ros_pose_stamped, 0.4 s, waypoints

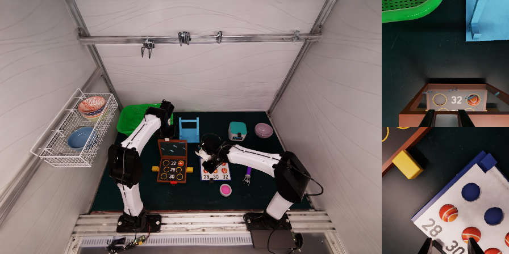R 252 -38 88, 19 20 -96, 72 -69 0, 37. L 395 189 180, 26 -1 -97, -5 -100 0, 22. Camera -129 57 874, 65 0 -76, -1 -100 -1
right_pose: {position: {x: 0.2525, y: -0.0381, z: 0.0881}, orientation: {x: -0.911, y: -0.387, z: -0.128, w: 0.054}}
right_gripper: {position: 0.0372}
left_pose: {position: {x: 0.3951, y: 0.1885, z: 0.1799}, orientation: {x: 0.991, y: -0.024, z: 0.130, w: 0.003}}
left_gripper: {position: 0.0220}

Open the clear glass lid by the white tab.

right_pose: {position: {x: 0.2525, y: -0.0381, z: 0.0881}, orientation: {x: -0.911, y: -0.388, z: -0.128, w: 0.054}}
left_pose: {position: {x: 0.4136, y: 0.1871, z: 0.1728}, orientation: {x: 0.991, y: -0.025, z: 0.132, w: 0.002}}
left_gripper: {position: 0.0200}
